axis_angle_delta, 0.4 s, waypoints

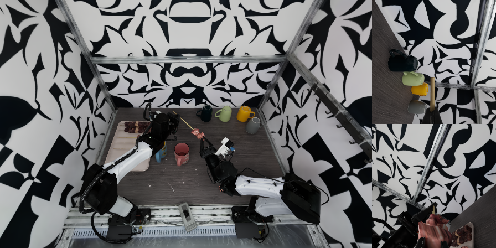R 277 -58 281, 93 30 19, 30 -39 -87, 17. L 426 66 278, 88 -41 -26, 19 -20 96, 3. Camera -128 41 909, 62 -2 -78, -2 -100 1

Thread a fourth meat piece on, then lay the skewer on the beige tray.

right gripper: 1.4
left position: -1.0 -1.7 0.0; rotation: 0.00 0.00 -1.00 2.5; gripper: 0.0
